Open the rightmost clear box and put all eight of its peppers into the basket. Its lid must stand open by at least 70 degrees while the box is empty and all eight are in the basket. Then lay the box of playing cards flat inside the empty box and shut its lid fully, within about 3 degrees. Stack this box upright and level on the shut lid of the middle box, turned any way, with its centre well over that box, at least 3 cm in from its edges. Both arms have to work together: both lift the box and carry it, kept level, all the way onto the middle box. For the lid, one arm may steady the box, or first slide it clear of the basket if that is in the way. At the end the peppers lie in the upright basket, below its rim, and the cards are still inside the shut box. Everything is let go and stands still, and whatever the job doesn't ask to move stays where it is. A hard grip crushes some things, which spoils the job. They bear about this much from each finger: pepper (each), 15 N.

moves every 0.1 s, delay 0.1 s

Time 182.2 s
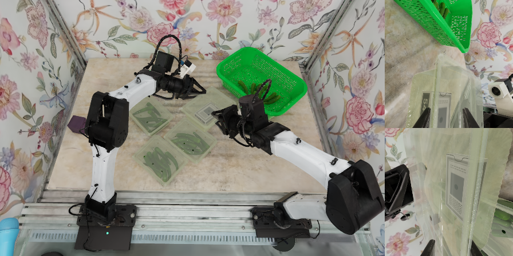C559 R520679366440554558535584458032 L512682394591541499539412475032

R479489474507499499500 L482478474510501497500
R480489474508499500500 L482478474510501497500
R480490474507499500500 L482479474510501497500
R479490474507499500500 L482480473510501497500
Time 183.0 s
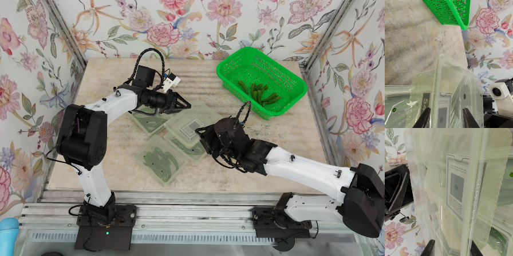C559 R505678347441554560536584460032 L497681376592540500538412473032

R493511492505498501500 L495503490508501498500
R495515497505498501500 L498506496508501498500
R496514501506497501500 L500505500509501497500
R497514502506498500500 L502505501509501497500
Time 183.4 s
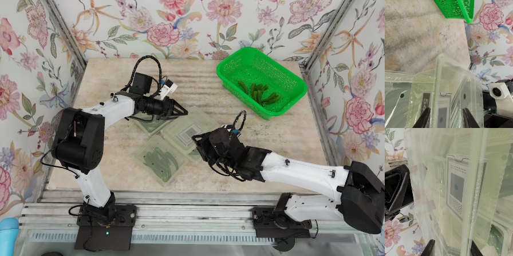C559 R504684344440553560535585460032 L495686373591541501540412473032

R499513502505498500500 L503505502508501496500
R499513503505498500500 L504505502508502496500
R500509502504498500500 L504502501506502497500
R500506501 L503501499504502497500
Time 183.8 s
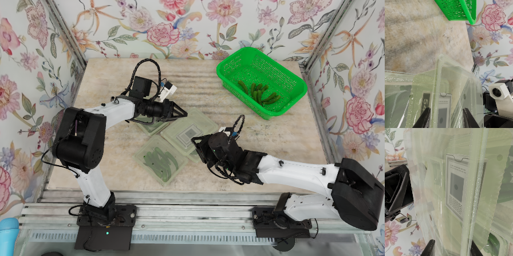C559 R503687345441551562535586462032 L495688374592540503539413469032

R500503499501498500520 L503499498503502497520
R500503499501498500520 L503499497502502498520
R501502499501498500513 L501500498502501498513
R502500500 L496497504503499497500
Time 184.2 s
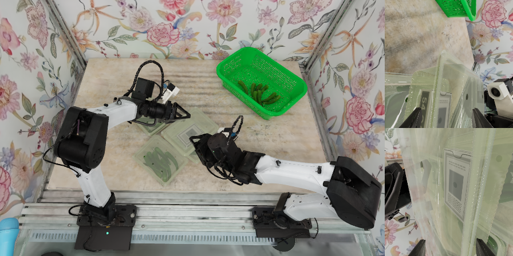C559 R503689345439551561536586464051 L497690372591540500538413468051

R507496496 L490493505504499497500
R511491492 L484488505504499497500
R514487489 L479486504503499498500
R516487487 L478484501503500498500
